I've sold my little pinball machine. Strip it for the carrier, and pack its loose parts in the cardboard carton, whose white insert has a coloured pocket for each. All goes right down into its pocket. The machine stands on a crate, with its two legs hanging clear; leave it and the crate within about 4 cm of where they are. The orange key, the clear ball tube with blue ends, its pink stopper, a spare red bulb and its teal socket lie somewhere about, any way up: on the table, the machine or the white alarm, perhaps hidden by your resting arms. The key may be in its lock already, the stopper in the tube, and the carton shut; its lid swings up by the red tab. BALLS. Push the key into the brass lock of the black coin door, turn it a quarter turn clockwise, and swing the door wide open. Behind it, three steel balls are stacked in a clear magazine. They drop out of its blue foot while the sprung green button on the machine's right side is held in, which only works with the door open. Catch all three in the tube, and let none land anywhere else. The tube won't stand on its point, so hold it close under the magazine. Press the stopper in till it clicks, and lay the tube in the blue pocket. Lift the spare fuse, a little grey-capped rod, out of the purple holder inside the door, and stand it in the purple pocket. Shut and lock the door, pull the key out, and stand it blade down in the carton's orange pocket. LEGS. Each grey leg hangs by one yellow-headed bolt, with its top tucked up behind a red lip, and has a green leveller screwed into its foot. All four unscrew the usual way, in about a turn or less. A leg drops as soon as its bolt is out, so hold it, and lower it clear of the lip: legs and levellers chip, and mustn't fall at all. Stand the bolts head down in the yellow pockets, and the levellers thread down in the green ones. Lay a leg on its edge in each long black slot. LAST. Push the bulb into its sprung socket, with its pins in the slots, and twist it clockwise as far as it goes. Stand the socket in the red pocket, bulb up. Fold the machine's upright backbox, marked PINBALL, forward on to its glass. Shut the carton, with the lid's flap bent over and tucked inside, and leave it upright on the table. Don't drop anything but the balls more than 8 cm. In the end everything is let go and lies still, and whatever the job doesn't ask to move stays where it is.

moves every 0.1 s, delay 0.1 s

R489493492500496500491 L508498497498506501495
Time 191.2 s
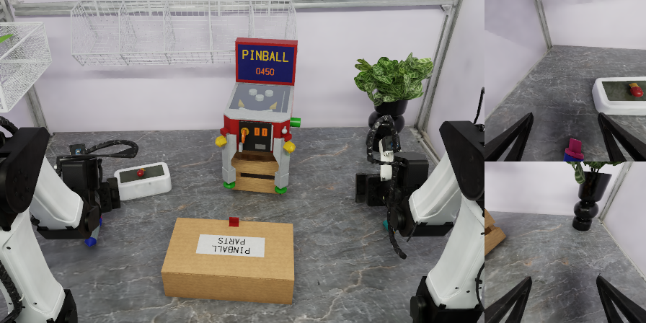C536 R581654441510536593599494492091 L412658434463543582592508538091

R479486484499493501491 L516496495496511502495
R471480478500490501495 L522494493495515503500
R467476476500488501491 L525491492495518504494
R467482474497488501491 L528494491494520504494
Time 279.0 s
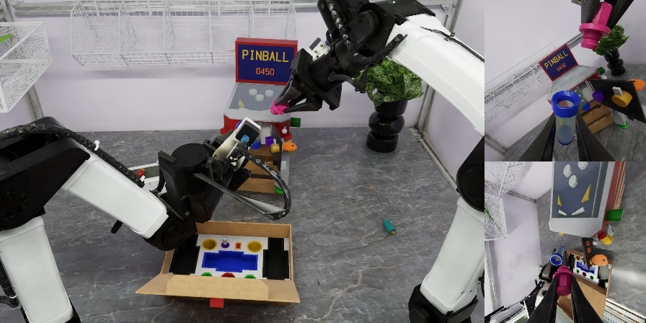C536 R519597420443575534578562495019 L499616424530491595584549478024

R509500511525481501490 L504534506483506479490
R509500512525481501490 L507542508482506479490
R509502511524481501490 L510547511483506480490
R508502510524481502490 L511544512484506479490
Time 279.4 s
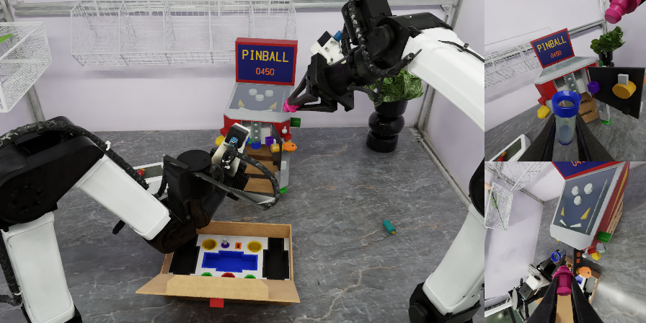C536 R526598425438567541578560519019 L500627426533500594591528468024

R503501507519484502490 L510529509489504482490
R502501505519484502490 L512523511491504481490
R502501505519484502490 L515519513492504479490
R503503504517486502490 L514517515493503481490
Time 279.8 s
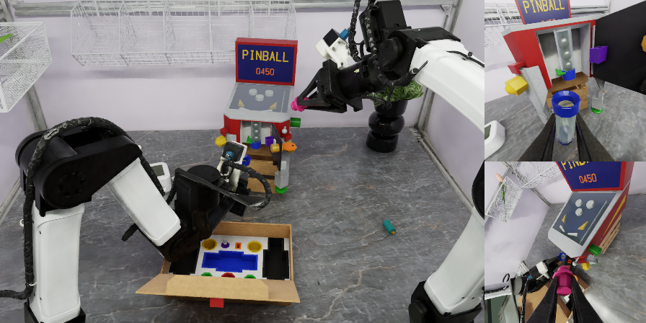C536 R530600428433560544574555538019 L503641429537509593592511462024

R506506505519485502490 L509508510495502486490
R507507506521483502490 L506495504499502490490
R510510507523482502490 L505488502501501492490
R510511508524481502490 L504489502502500494490
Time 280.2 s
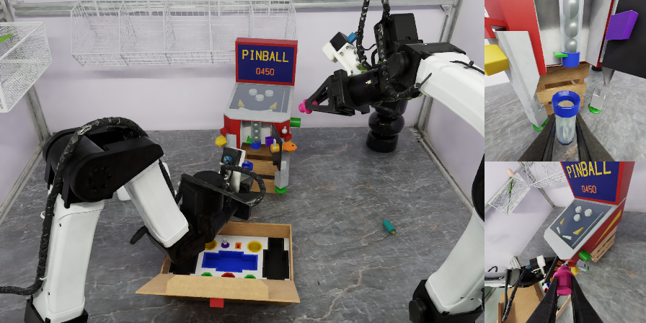C536 R534603432429553546570547554019 L505647431539511591592499461024

R509515508525479502490 L503491502501500496490
R508519508524479501490 L503492502501500496490
R508525509523479501490 L502494502
R509528508523479501490 L501496501
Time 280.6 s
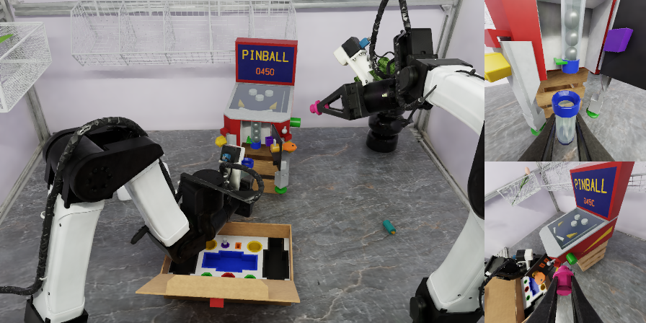C536 R541607436422542547560529575019 L505645432540509591592496460024

R509527507522480502490
R507524504520481502490
R504520501517483503490
R495515498513486503490
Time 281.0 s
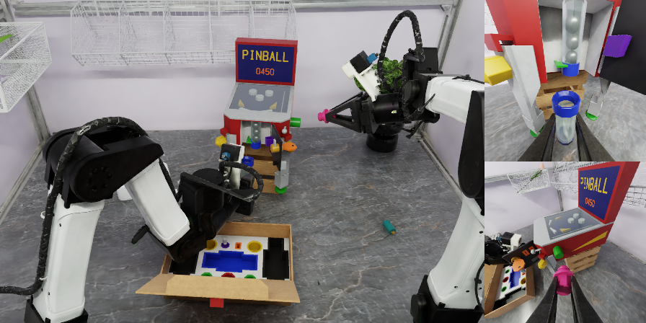C536 R546614440416534543549511586019 L505645432540508591592495460024

R488512497509488504490
R485510497505490504490
R485512497502492504490
R483514497500492504490
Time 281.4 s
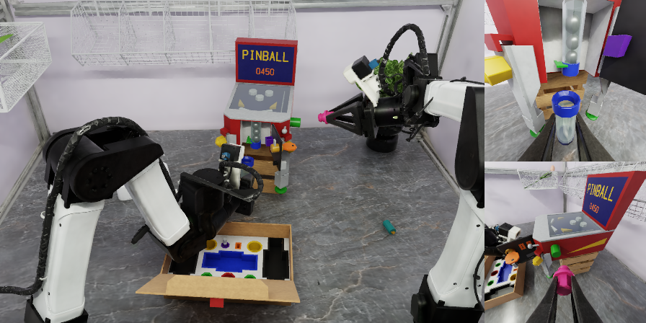C536 R545614441414530542544501590019 L506645432540508591592495460024

R483514496499492504490
R483514496499493504490
R486514495498494504490
R488513494496494504490
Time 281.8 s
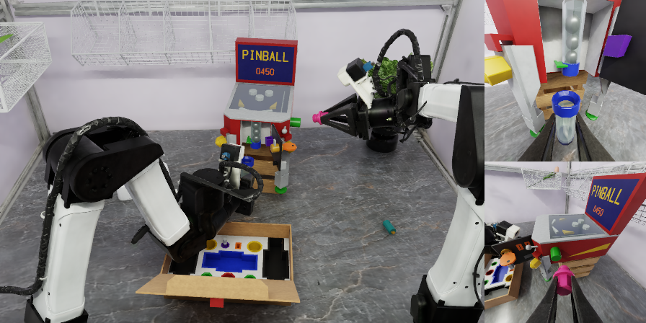C536 R542615442413528540541497591019 L506645432540508591592495460024

R491511494495495504490
R491511494494495504490
R492510493495496504490
R492510493495496504490
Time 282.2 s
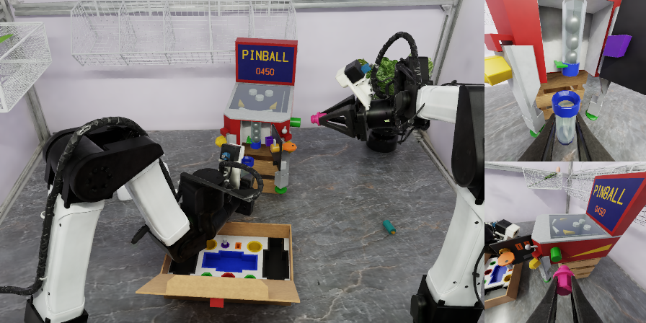C536 R542616442412527539540496592019 L506645432540508591592495460024

R493510494495496503490
R495507496495497502490
R498503497497499502490
R499500498
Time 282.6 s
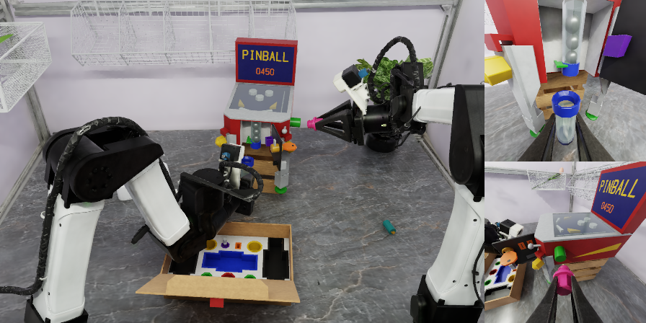C536 R540618441410526536537501593019 L506645432540508591592495460024

hold
R500498499
R500497500
R500497500
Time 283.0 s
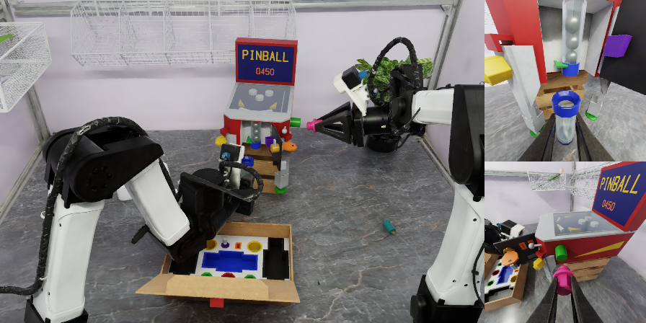C536 R540619441410526535537503593019 L506645432540508591592495460024

R500497499
R500498499
R500498499
R500497499
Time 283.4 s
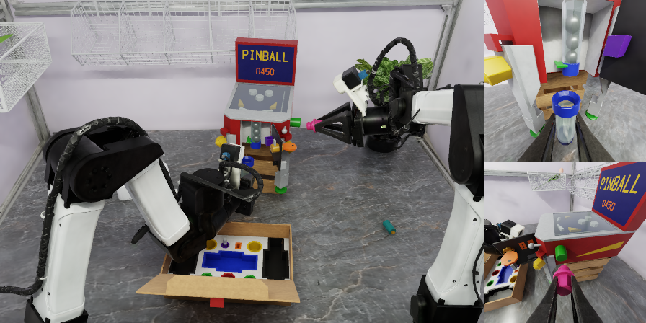C536 R540619441410526535537503593019 L506645432540508591592495460024

R500497500
R500497500
hold
hold
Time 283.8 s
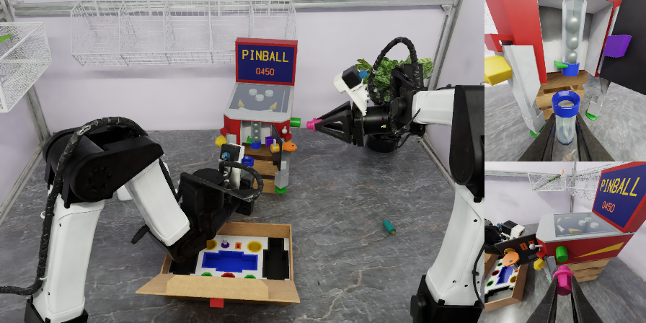C536 R540618441410526535537502593019 L506645432540508591592495460024

hold
L504499505
L508498510
L508499510
L507506510
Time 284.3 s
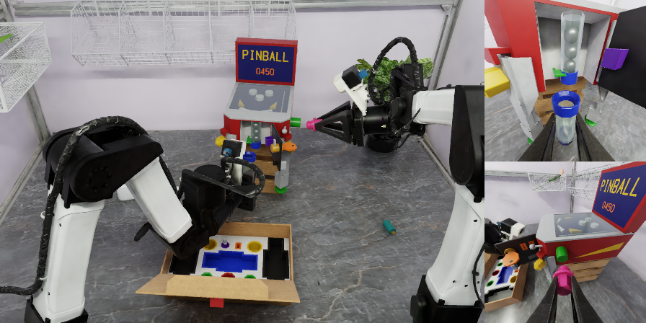C536 R540618441410526535537502593019 L508641434540505591592493460024

L505511508497500503490
L506511510498500503490
L505510508498500502490
L505509508
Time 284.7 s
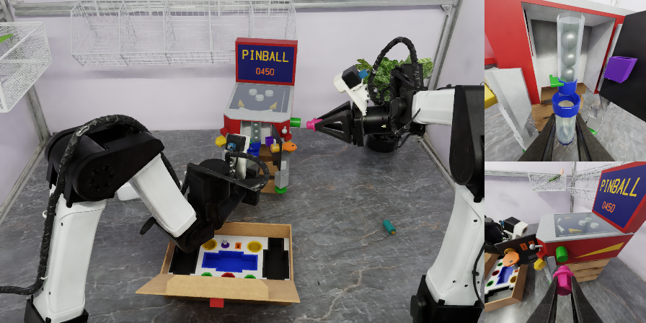C536 R540618441410526535537502593019 L509641436540506591592494460024

L504508508
L504507509
L503508507
L502508505
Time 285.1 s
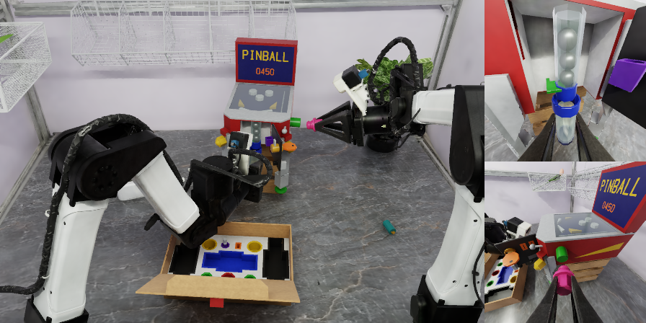C536 R540618441410526535537502593019 L510641439540507591592494460024

L501508503
L500508502
L500509502
L501509502
L500508501
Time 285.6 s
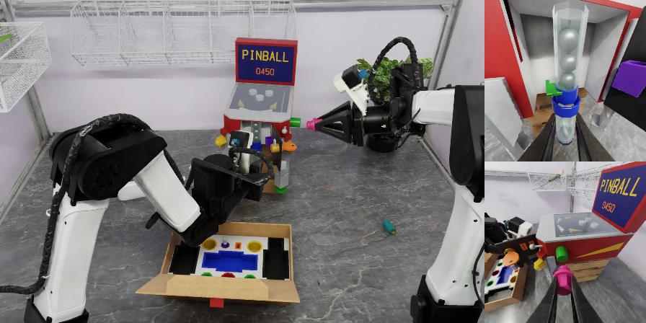C536 R540618441410526535537502593019 L510641439540507591592494460024

L500507500
L500504500
L500503500
L500502499
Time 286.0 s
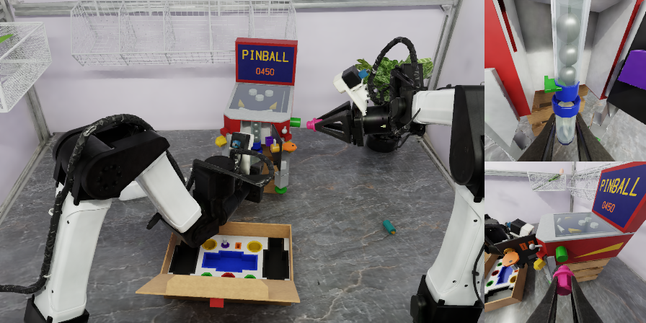C536 R540618441410526535537502593019 L511643439540508591592494460024

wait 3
R498500501
R495499501
R493500501
R492499502
